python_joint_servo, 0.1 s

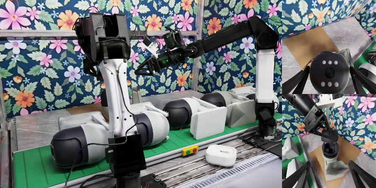R joints 38 95 71 3 -12 -7, 392 32 243, 59 72 -37, 78 -62 3, 95. L joints -7 114 114 -55 32 13, 482 149 235, 40 -58 -71, -58 -76 29, 94. Camera -436 544 411, 81 -51 -27, -53 -85 1
right.servo_j([0.669, 1.664, 1.247, 0.049, -0.215, -0.117])
right.gripper.move(0.095)
left.servo_j([-0.118, 1.988, 1.989, -0.964, 0.552, 0.231])
left.gripper.move(0.094)

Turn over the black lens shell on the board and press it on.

right.servo_j([0.659, 1.680, 1.252, 0.020, -0.220, -0.131])
right.gripper.move(0.096)
left.servo_j([-0.128, 1.959, 1.868, -0.841, 0.505, 0.267])
left.gripper.move(0.083)
